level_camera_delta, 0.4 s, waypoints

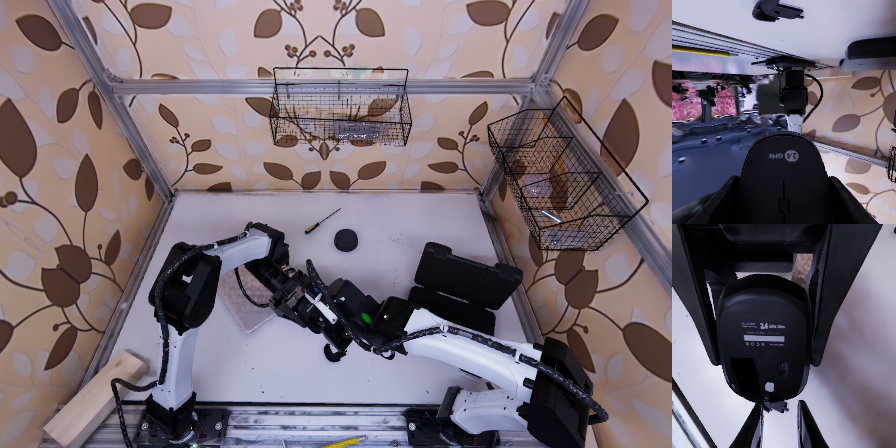R -21 745 317, -44 82 38, 64 -1 77, 21. L -67 748 341, 75 26 -61, 63 -2 77, 58. Camera 893, -1 77 63, 100 1 0

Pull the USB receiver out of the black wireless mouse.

R491512507500500500499 L500500500500499500459
